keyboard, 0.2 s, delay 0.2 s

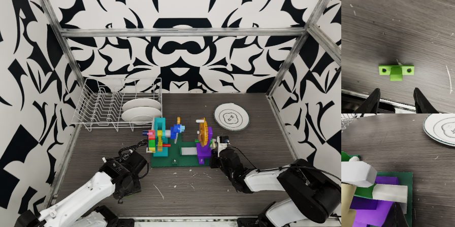R 215 838 440, -22 55 81, 97 18 14, 0. L -160 820 256, -4 99 13, 95 -1 30, 46. Camera 887, 1 78 63, 100 -1 0

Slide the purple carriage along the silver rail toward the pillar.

R> d1 f1
